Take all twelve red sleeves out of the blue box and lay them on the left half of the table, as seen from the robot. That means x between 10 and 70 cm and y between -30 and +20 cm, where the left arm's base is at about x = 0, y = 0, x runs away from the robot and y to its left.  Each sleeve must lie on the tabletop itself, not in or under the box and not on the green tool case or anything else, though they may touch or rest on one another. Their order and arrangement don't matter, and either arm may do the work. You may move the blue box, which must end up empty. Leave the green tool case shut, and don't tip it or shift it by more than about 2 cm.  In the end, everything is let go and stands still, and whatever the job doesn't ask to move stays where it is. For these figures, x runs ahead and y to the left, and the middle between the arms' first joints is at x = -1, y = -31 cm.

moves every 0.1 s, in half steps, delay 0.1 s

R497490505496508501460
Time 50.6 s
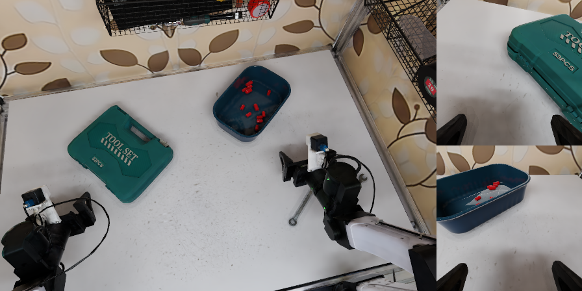C567 R559678326477540589597501525094 L406684291487552584596486523094

R494480509491516502460
R487464520487526505471
R483442531486536509491
R486442534481544510495
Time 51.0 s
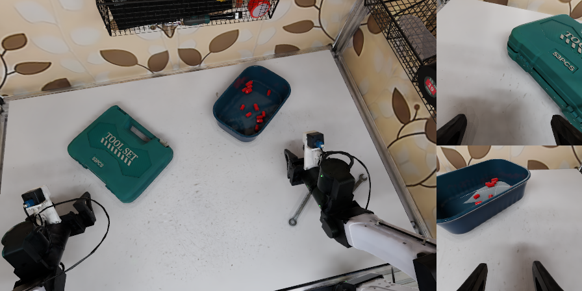C567 R556675328482545588598502518047 L406684291487552584596486523094

R491456529475550511500
R497470524471554510500
R497478522470554508500
R497490524468554507500
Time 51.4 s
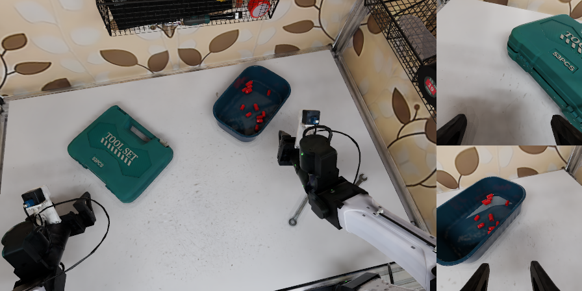C567 R551665335497552585600509498046 L406684291487552584596486523094

R495494521468554505500
R496494520468554505500
R492492519470552506500
R492494519470552506500
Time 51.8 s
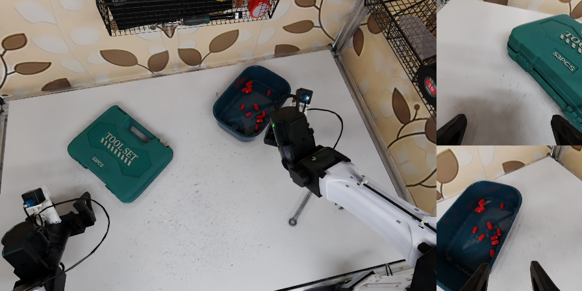C567 R546662341513563576596512474046 L406684291487552584596486523094

R490498516470552504500
R491508512471550502500
R495514505471546500500
R503518497474538498500
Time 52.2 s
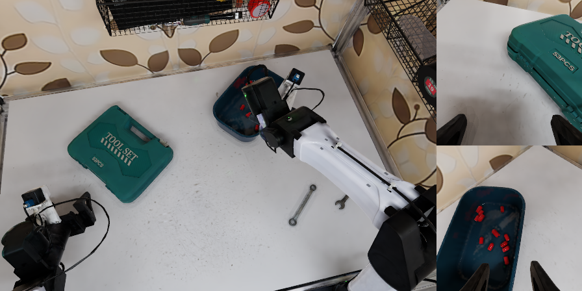C567 R541661348524573564587513453046 L406684291487552584596486523094

R513522489480528496500
R518522482489518493500
R518522484494512492500
R514520493497508493500
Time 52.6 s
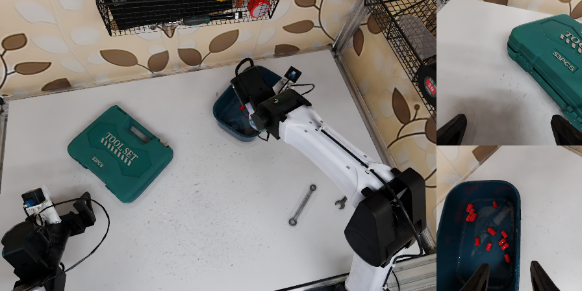C567 R541664347529577557582511444046 L406684291487552584596486523094

R512524494497506493500
R511530496495504493500
R511528498497504493500
R510522500499504494500
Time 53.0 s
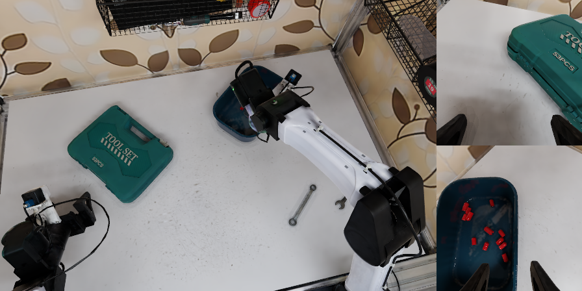C567 R541667347530578555582509443046 L406684291487552584596486523094

R508514500499504494500
R508510502501504494500
R508508502501504494500
R510506502501504494500
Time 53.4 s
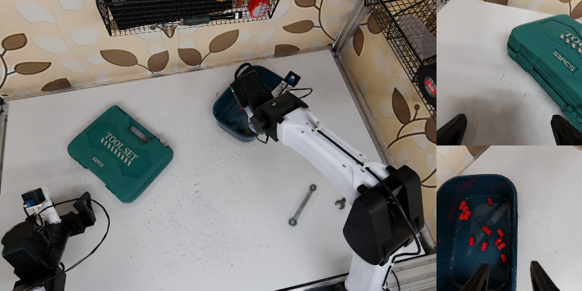C567 R541667347530578555582509443046 L406684291487552584596486523094

R510508500499504494500
R508508500499504494500
R506506499
R504500499
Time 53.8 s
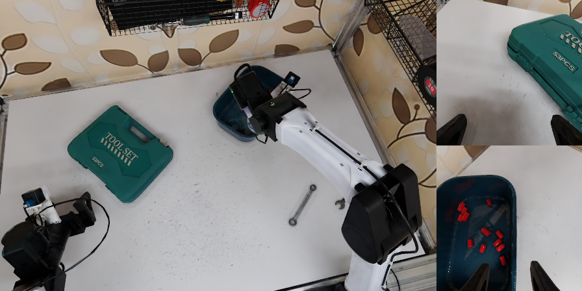C567 R542669347532577555581507442046 L406684291487552584596486523094

R503496497
R503496497
R500496498
R500496498
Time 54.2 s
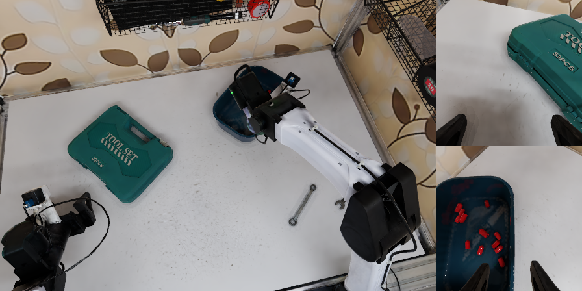C567 R543669347533577555581507442046 L406684291487552584596486523094

R498496500
R498496500
R498496502
R498496502
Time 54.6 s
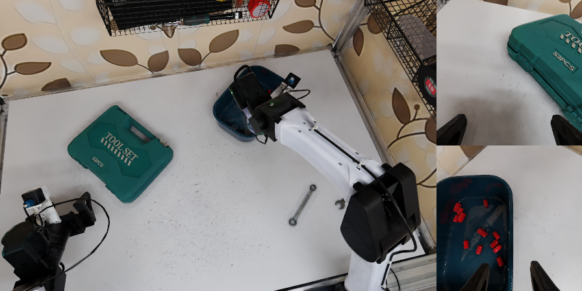C567 R543669347534577554581506441046 L406684291487552584596486523094

R498496502
R503520507
R508544512
R508570518
R504588519
R503582521
R502568519
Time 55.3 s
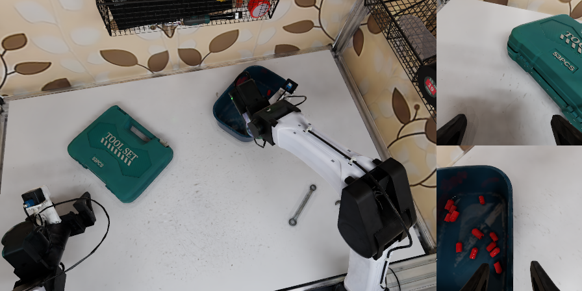C567 R543679348534577554581505441046 L406684291487552584596486523094

R498538516503498503460
R497520512503498505460
R500514508502498502475
R501516504
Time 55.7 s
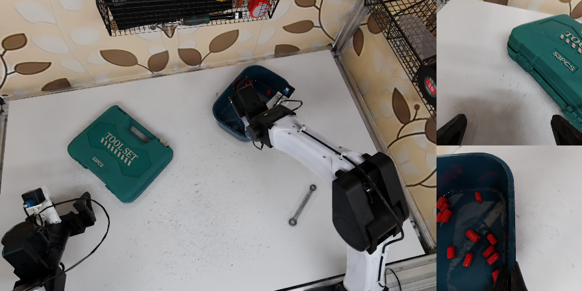C567 R543682350533576556580508441003 L406684291487552584596486523094

R502518498
R502518498
R504518499
R501498494491498502497
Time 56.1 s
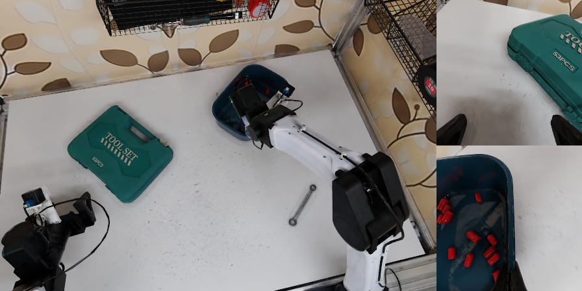C567 R543682350533576557581509441003 L406684291487552584596486523094

R500480490484498507497
R490454473475498513497
R479428458469498520497
R463430436466498523497
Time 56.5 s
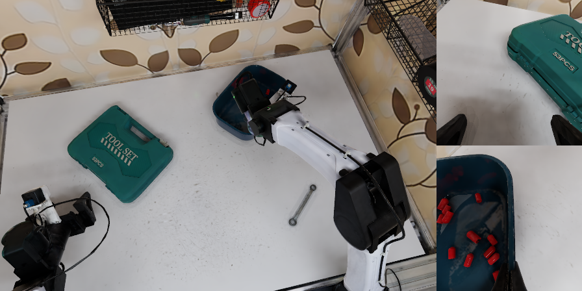C567 R543679349530582550581506442003 L406684291487552584596486523094

R456434422468500526497
R465450437477502521497
R460450434481502520497
R458450431483500521497
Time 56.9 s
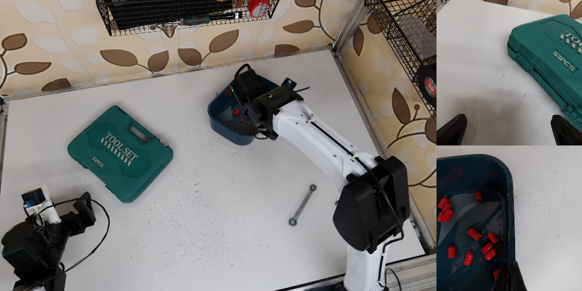C567 R538675342524589539580505440003 L406684291487552584596486523094

R459448427483500521497
R458448429483498519497
R463450436486500517497
R469454446488500516497
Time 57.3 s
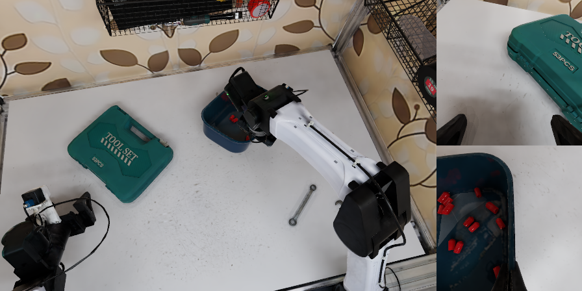C567 R534673335519593532580504440003 L406684291487552584596486523094

R474454451491500514497
R477456456493500515497
R477456458493500513497
R477456458493500513497
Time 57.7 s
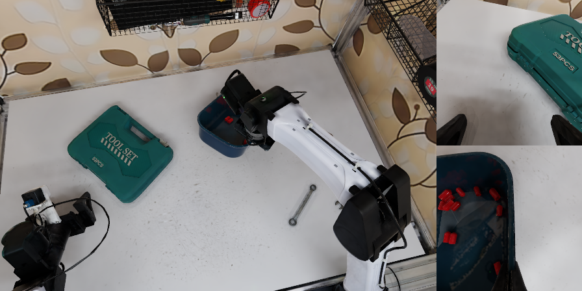C567 R532672331517594529580504440003 L406684291487552584596486523094

R476456460493498513497
R478456460493498513497
R483456465495498511497
R484458470495500511497
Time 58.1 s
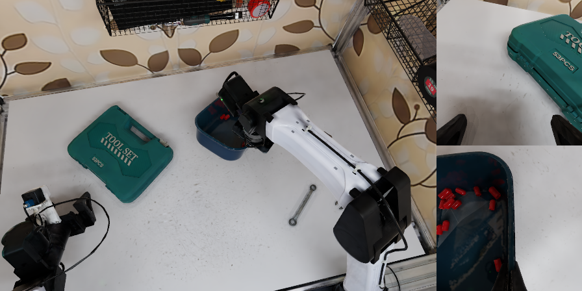C567 R530672329516595527580504440003 L406684291487552584596486523094

R485458474498500510497
R487460477498500510497
R489460477498498510497
R489460477498498510497
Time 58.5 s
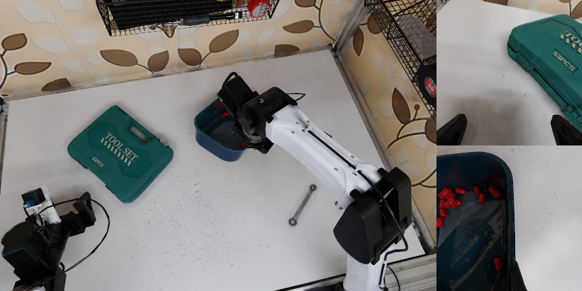C567 R530671328515595526580504440003 L406684291487552584596486523094

R490462481500500508497
R491468494505500507497
R496476507507502504497
R498484516509504504497
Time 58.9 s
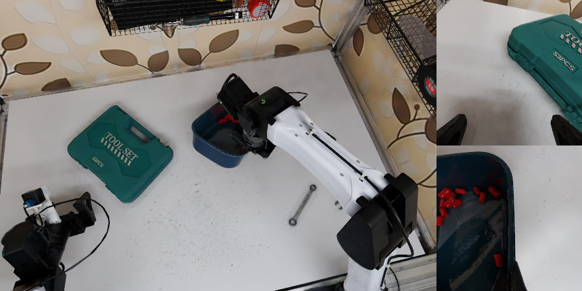C567 R529668323512597522581504441003 L406684291487552584596486523094

R501492515508502502497
R501498513506502499497
R502500511
R502500511
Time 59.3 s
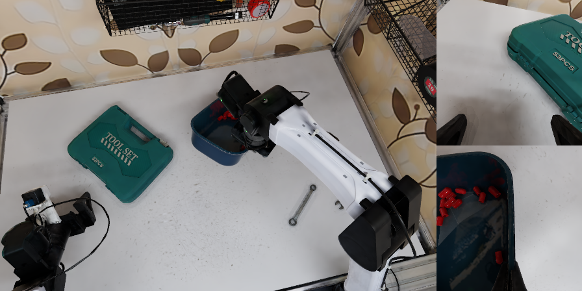C567 R528667324511597524580506441003 L406684291487552584596486523094

R504500509
R503502505
hold
hold
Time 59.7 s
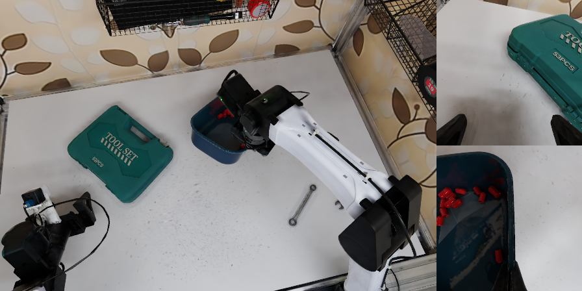C567 R528667325511596526580507441003 L406684291487552584596486523094

hold
hold
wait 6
R486496472491500504497
R471490448486498509498
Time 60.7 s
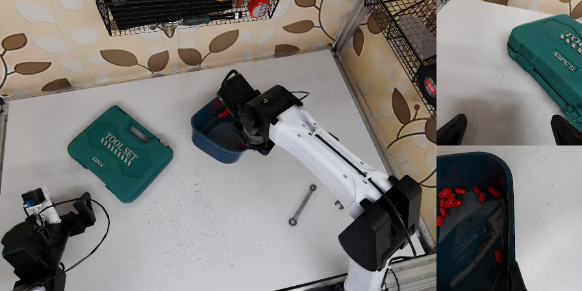C567 R528666325511596526580507440003 L406684291487552584596486523094

R471490448486498509498
R460484432483496513498
R456478422480498514498
R450474411476498515498
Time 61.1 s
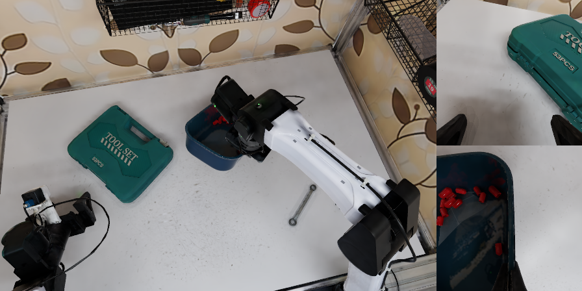C567 R523665318508597521580507441003 L406684291487552584596486523094

R459478425479498514498
R460478423479500514498
R458472423478500516498
R450468413478500518498
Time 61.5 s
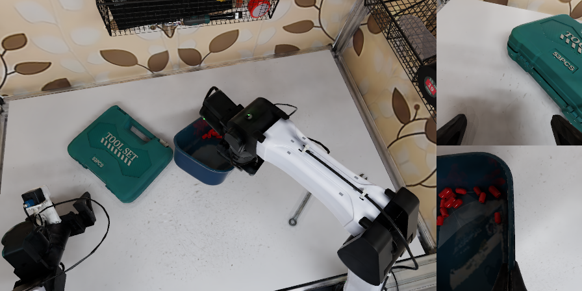C567 R517664308504599513580505441003 L406684291487552584596486523094

R457470425480498514498
R455470424478500516498
R456470422476500515498
R452468413476500515498
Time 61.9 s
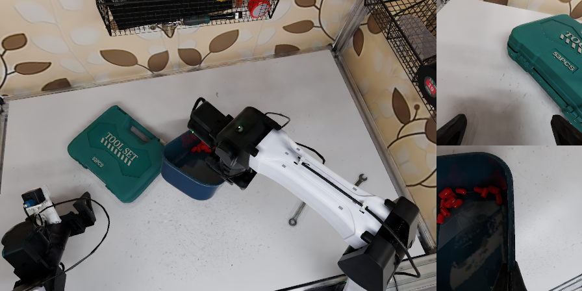C567 R510662298498600505580505441003 L406684291487552584596486523094

R460472423479498514498
R459472419477498513498
R459470419476500515498
R452468411474500517498
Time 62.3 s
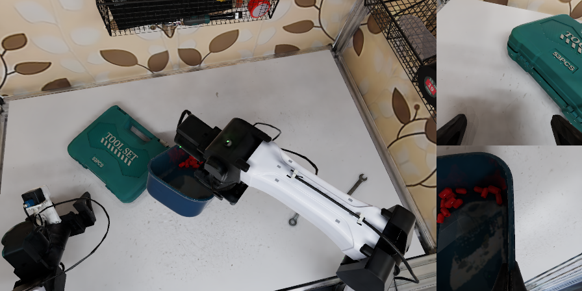C567 R504660288493600498581504441003 L406684291487552584596486523094

R460472421477500513498
R459472419476498515498
R457474417474500515498
R451472409472498516498
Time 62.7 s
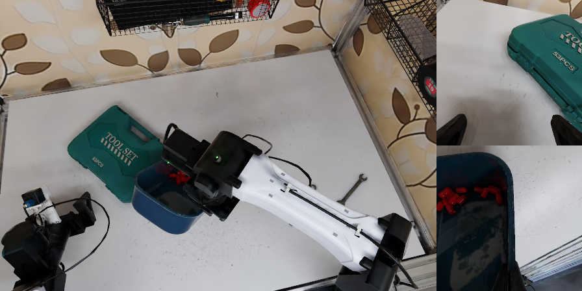C567 R497658278488599490581504441003 L406684291487552584596486523094

R458474421477498513498
R456476421474498515498
R452478420472498516498
R446480410469498518498
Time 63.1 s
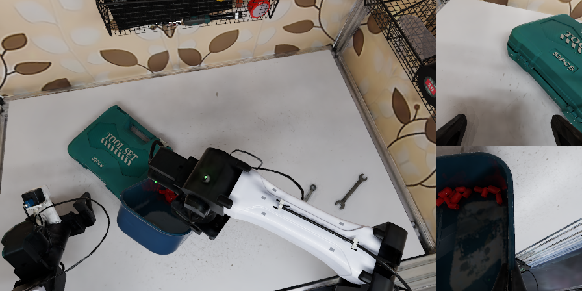C567 R492657267484597481581502441003 L406684291487552584596486523094

R453482424474498517498
R450486421469496518498
R449490419465496519498
R444494410461496520498
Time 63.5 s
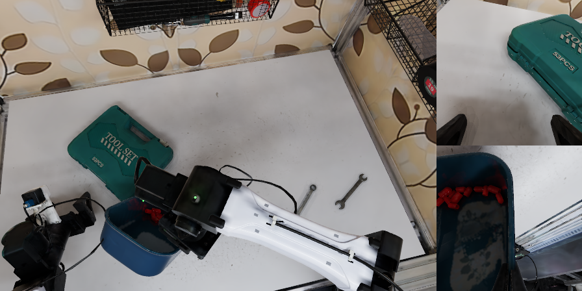C567 R485655257478594473581502442003 L406684291487552584596486523094

R456498422468496515498
R456504422459496519498
R453508426452496524498
R462504442444494530498
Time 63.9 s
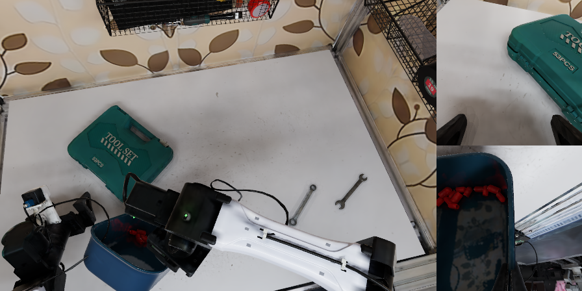C567 R479658247472587460581499442003 L406684291487552584596486523094

R470490460441494536498
R484476488442494538497
R500472510443494536497
R509472516447492533497
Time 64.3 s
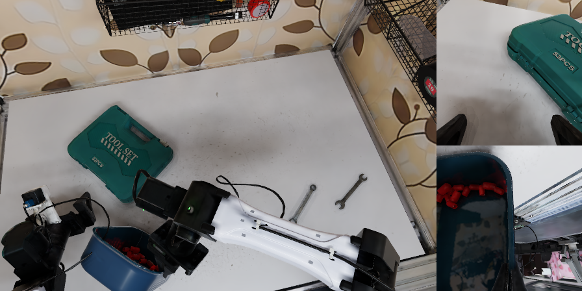C567 R478660247462572443580495440003 L406684291487552584596486523094

R510472510451490534497
R509480504452488532497
R512490501448488529497
R510498502447490527497
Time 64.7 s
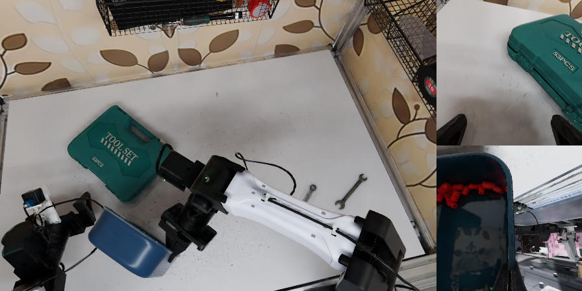C567 R479657253453558433581498441003 L406684291487552584596486523094

R512500501447492525497
R511498496445492525497
R510494494445494527497
R498488481454496522497
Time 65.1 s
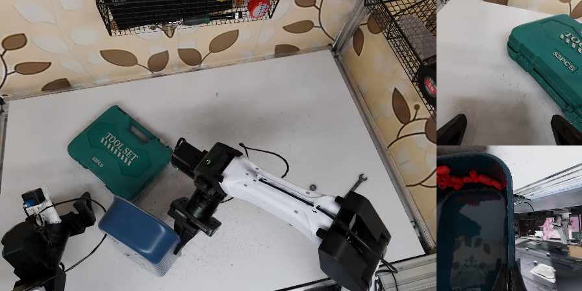C567 R482660255451542423583496445003 L406684291487552584596486523094

R488482471464500516497
R486480472473500510497
R485480468475500509497
R484476470478502507498
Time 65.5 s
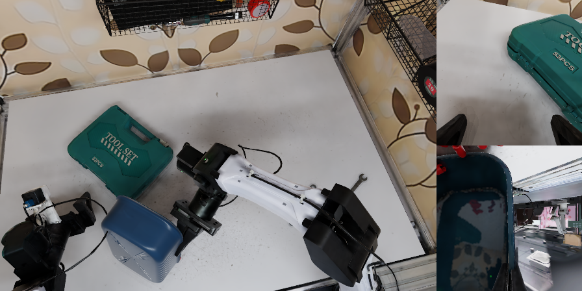C567 R481660253450535421584496446003 L406684291487552584596486523094

R486474470478502507498
R491474475480502506498
R491466477480500506498
R492458480480500506498
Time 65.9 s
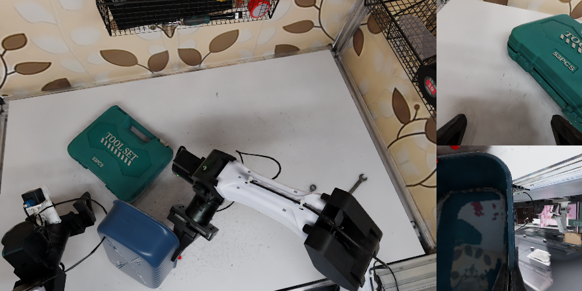C567 R479660251450534421583495445003 L406684291487552584596486523094

R494458480482500506498
R494460482482500506498
R495462485484500509498
R497466487484500509498
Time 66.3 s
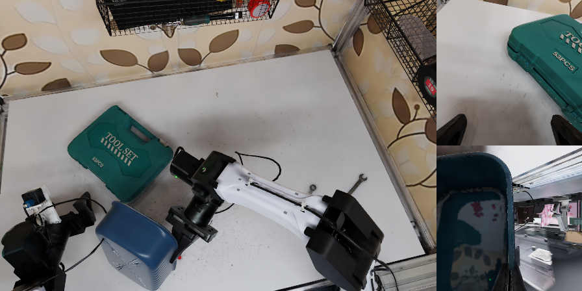C567 R479659251450534420583493445003 L406684291487552584596486523094

R497466487483500511498
R497466487483500511498
R497468487484500509498
R498474489486500507498
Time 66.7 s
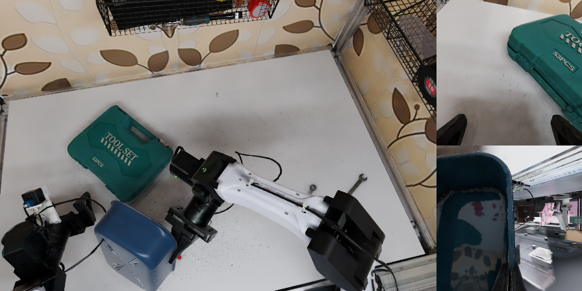C567 R479657250449531420583494445003 L406684291487552584596486523094

R500482492488500506498
R501490496491500502498
R501494496
hold
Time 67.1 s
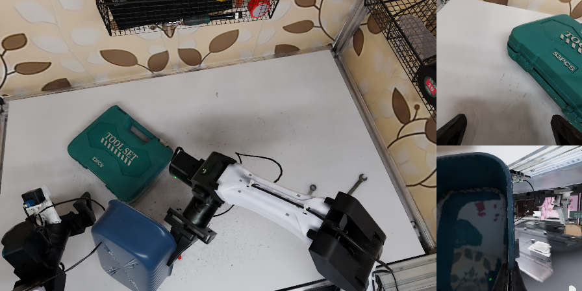C567 R478655249448526419583493445003 L406684291487552584596486523094

hold
hold
hold
hold
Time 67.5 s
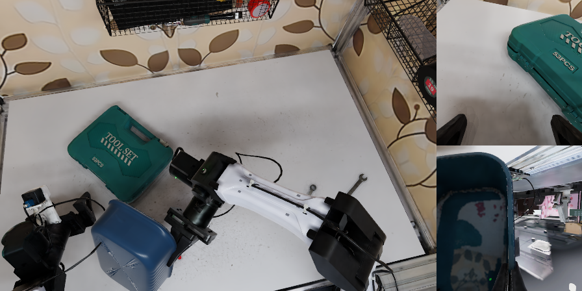C567 R479655249448526418583492445003 L406684291487552584596486523094

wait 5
R494496488512500494498
R487488477523500489498
R482484469537498482498
R482486471548498478498
